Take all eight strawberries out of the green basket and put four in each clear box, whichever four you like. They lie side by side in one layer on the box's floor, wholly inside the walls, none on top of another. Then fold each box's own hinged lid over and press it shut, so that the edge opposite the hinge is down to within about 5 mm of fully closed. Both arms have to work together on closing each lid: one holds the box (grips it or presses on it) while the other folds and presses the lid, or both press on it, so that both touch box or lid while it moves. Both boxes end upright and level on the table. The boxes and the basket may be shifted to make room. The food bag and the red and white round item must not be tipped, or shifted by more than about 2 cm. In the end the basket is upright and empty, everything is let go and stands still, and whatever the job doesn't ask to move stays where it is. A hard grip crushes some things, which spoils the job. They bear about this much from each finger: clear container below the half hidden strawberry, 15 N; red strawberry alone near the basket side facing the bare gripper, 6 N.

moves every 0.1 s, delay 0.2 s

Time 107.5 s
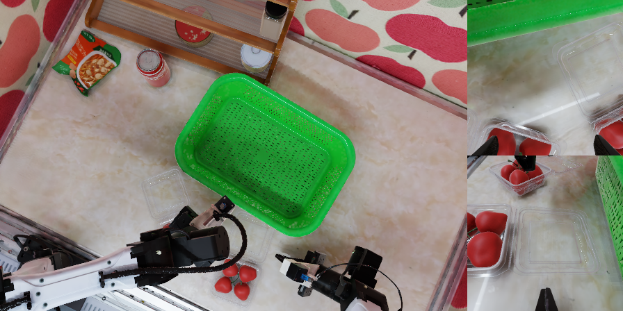C584 R522737216420547537541498591000 L484726232527595512572488432080

L513497526504483509500
L506498525503488507500
L503498525503492505500
L501498525503495503500
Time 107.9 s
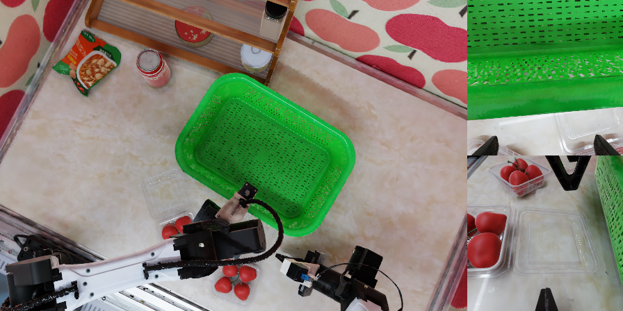C584 R522737216419546537541498591000 L494726238518597517582494444080

L503498522503498502500
L505497519
L506498517
L504498514
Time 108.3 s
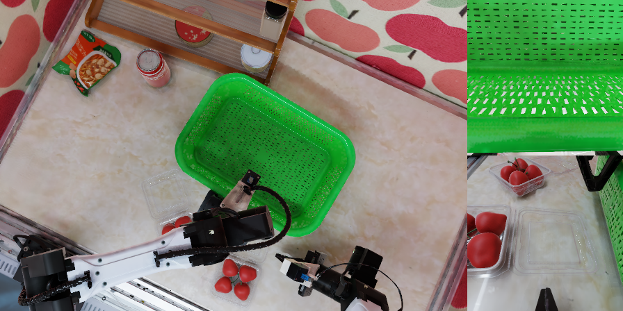C584 R522737216419546537541498591000 L496726244515597518586497448080

L502498512
L496498502
L491498493
L490492483504505496476
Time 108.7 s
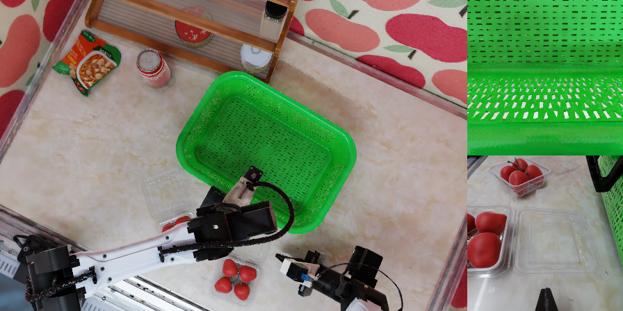C584 R522737216419546537541498591000 L496726245513597518586498448080

L491481476507509490476
L499474468510513483487
L506474465512516479500
L509483465514516478500
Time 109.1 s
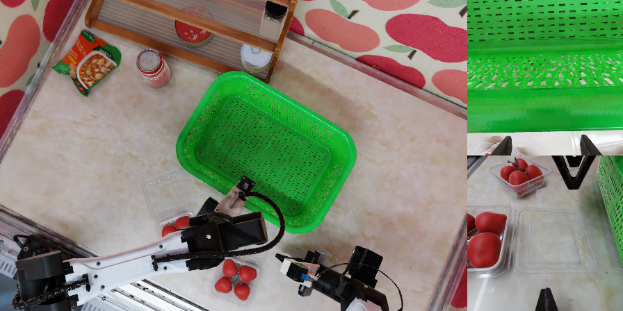C584 R522737216420547537541498591000 L491728239513597518583499444057

L511491465514516479500
L512494466515515478500
L514492467516515477500
L515490467517514476500
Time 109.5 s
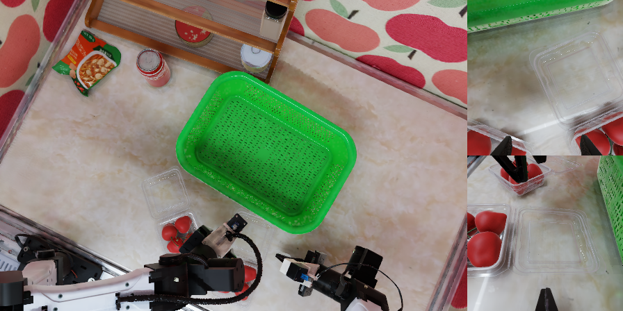C584 R523737216420547537541498591000 L488727224531592523571494430057

L516487468517513476500
L517484480513508479500
L516483485512506481500
L515482487511505482500
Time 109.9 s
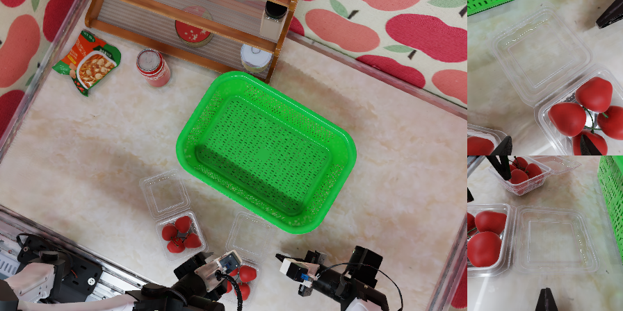C584 R523737216420547537541498591000 L488730210547584527556495417057

L511484487511504483500
L509485486509505485500
L510484494506502487500
L509484497506501488500
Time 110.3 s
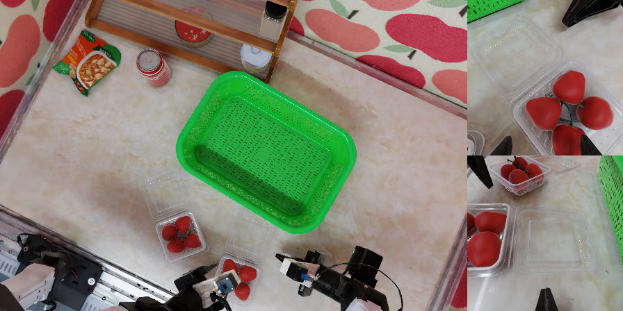C584 R523737216420547537541498591000 L489731204558576530549497413057

L508485497506501489500
L506488495506502491500
L505489495506502491500
L505490496506501491500
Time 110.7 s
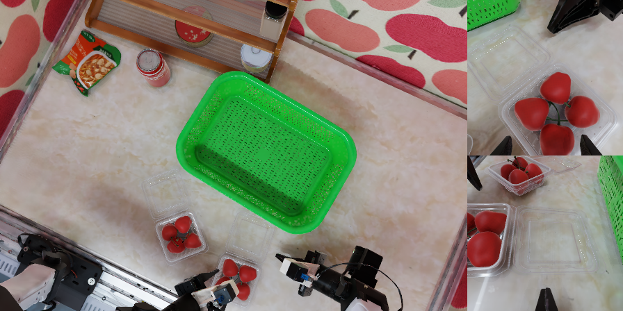C584 R523737216420547537541498591000 L490730201563571531546498411057

L504492495506501492500
L504492497505501493500
L504493500504500494500
L504494504503499495500
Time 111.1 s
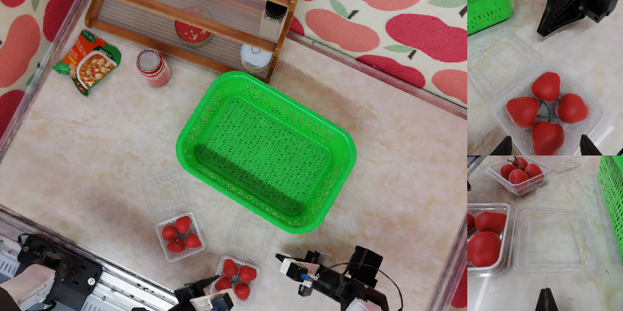C584 R523737216420547537541498591000 L491729198567567531543499410057

L503495504503499496500
L503495504503499497500
L502496503503499497500
L502497503502499497500
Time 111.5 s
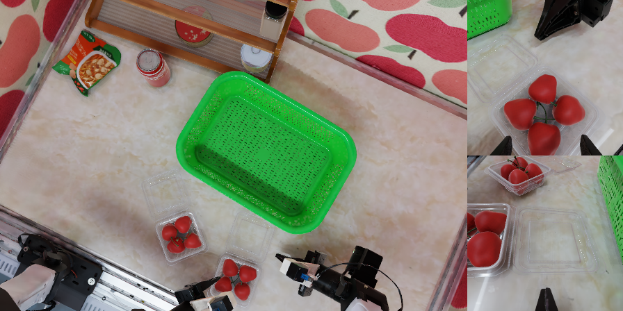C584 R523737216420547537541498591000 L491729198569565532543499410057

L501498502
hold
hold
hold
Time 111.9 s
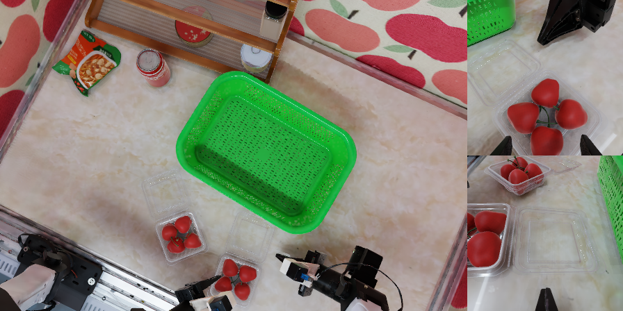C584 R523737216420547537541498591000 L491728199570563534544500410057

hold
hold
R498508500500504500500 L501509498499501498500
R496515501500507500500 L502518496499501496500
R495519500500508500500 L500523496
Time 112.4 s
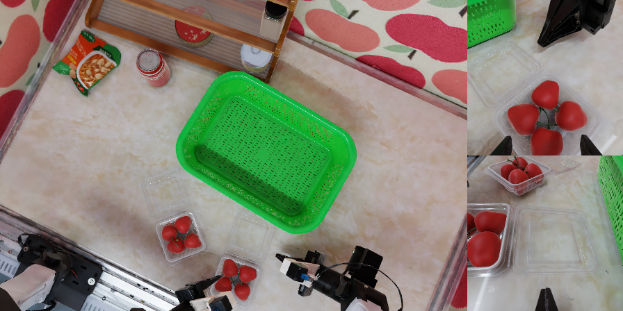C584 R523737216420547537541498591000 L492728199570562534544499410057

R496516503501507500500 L500521496499501499500
R499513507503505499500 L500512497499501500500
R500513506502503499500 L498509498499501502500
R499510503 L494512498500501504500
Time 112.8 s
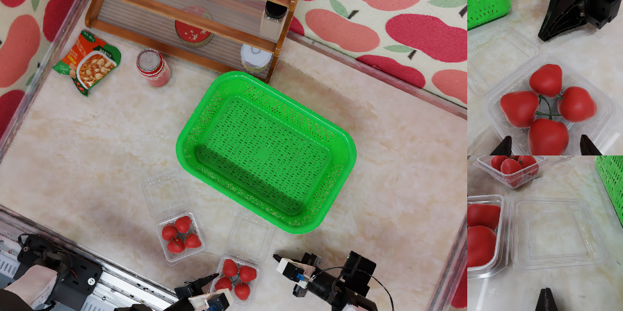C584 R522742215423547542548499588000 L490736199570563533543500410057

R498507500 L491516499500502507500
R493505500 L491515499500502507500
R489506499 L491515499500502507500
R486506499 L491515499500502507500
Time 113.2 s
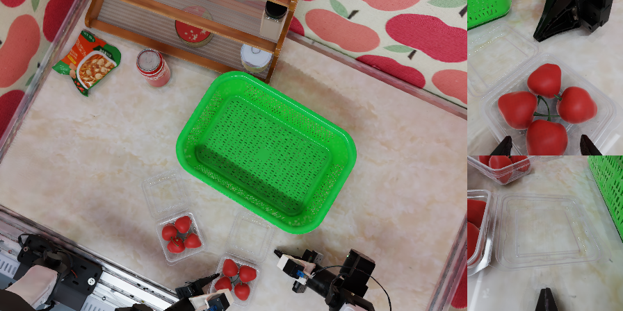C584 R522744217424547545550497587000 L490736198571562534543500410057

R487506499 L491515499500502507500
R491506499 L491515499500502507500
R495506498 L491515499500502507500
R496500499498500499500 L491515499500502507500
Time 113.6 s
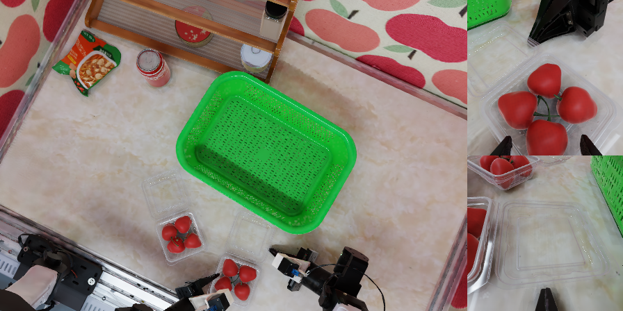C584 R519744218423545545549497587000 L490736198571562534543500410057

R495493500498499499500 L491514499500502507500
R495487502499497498500 L492513499500502506500
R495481505499496499500 L492513499500502506500
R496477507500495498500 L492513499499502506500
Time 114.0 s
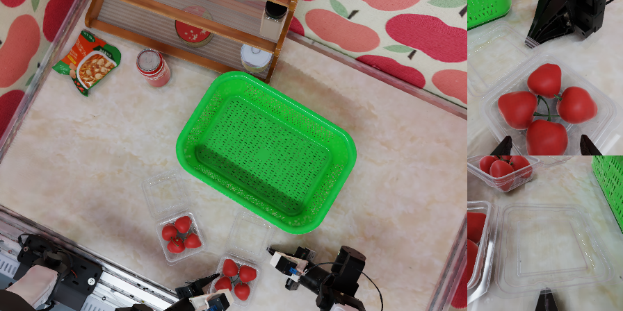C584 R518743218423546544549498587000 L490736198571562534543500410057

R495477504499493498500 L492513499499502506500
R493478500498492496500 L492513499499502506500
R492478497497492494500 L492512499499502506500
R490479494496492493500 L492513499499502506500
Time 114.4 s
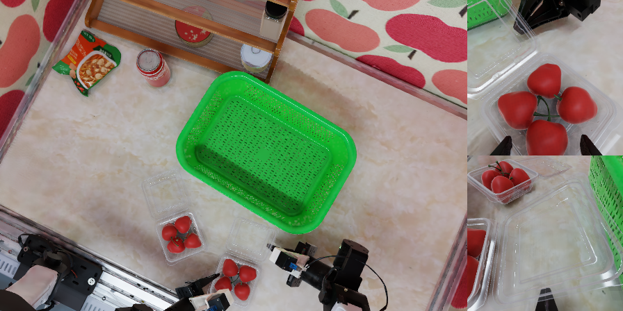C584 R517737222422547541545498589000 L490736198571562534543500410057

R489479494496493493500 L492513499499502506500
R489480493496493493500 L492512499500502506500
R489481491496494493500 L492512499500502506500
R490482487497495493500 L492512499499502506500
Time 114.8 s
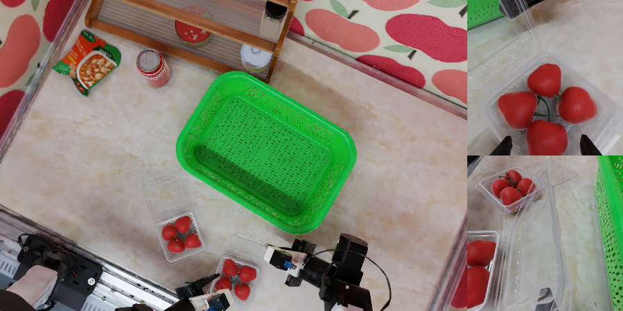C584 R515730222423553535539497592000 L490736198571562534543500410057

R490483484497496493500 L492512499499502506500
R491486482497497494500 L492512499500502506500
R491487481498497495500 L492512499500502506500
R492490480498499497500 L492512499499502506500
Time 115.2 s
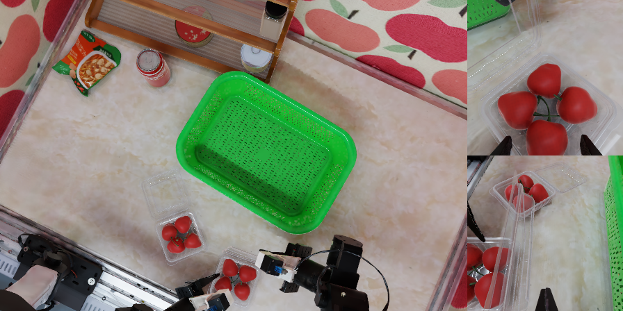C584 R512724219425558530535497594000 L490736198571562534543500410057

R492492478 L492512499499502506500
R494498482497500499500 L498503499499501502500
R495502487496500500500 L504494498498500497500
R497504493497500500500 L507485498498499495500
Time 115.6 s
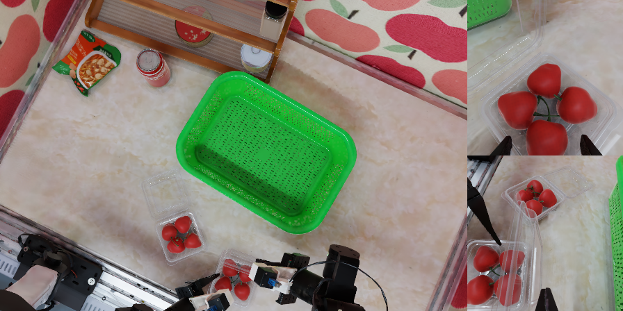C584 R510719215426561529533495594000 L490736198571562534543500410057

R498504494 L509477498498499494500
R498504494 L495472495498500497460
R498504494 L483467491499500500460
R495504489 L473464485498500499462
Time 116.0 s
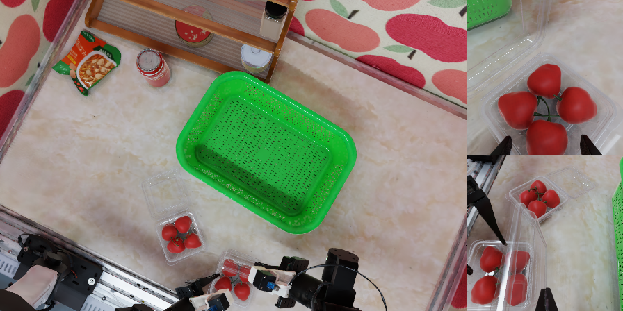C584 R509719214426561529534496594000 L490736198570563534543501410048

R494502485500499501500 L470464484498498495483
R493501483501499502500 L477459491499501491495
R493501484502500503500 L486452498500504488500
R492502484502500503500 L506445509501507485500
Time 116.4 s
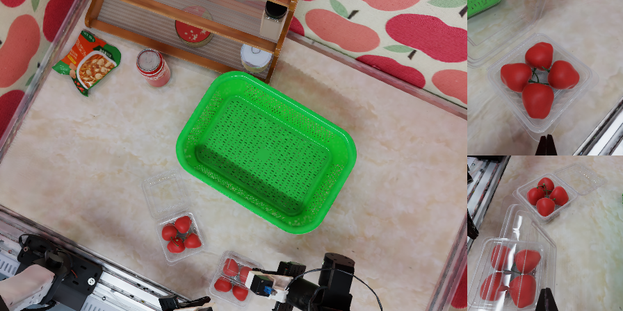C584 R508721210426561527533498594000 L480732192568568528536503407000

R491503485503500504500 L522442514501509483500
R492503488504499505500 L534457521501507485500
R493503490504499505500 L538468521500505487500
R494501495504499505500 L534473514499504488500
